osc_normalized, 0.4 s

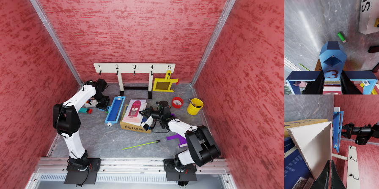R 295 -55 162, 31 90 -31, 8 30 95, 2. L 351 199 131, -3 -17 -98, 99 -16 0, 34. Camera -125 -63 881, 63 0 -77, 1 -100 0

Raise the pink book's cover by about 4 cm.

[0.031, -0.009, 0.005, 0.000, -0.003, 0.041, 1.00, -0.035, -0.153, 0.000, 0.001, -0.004, -0.009, 1.00]
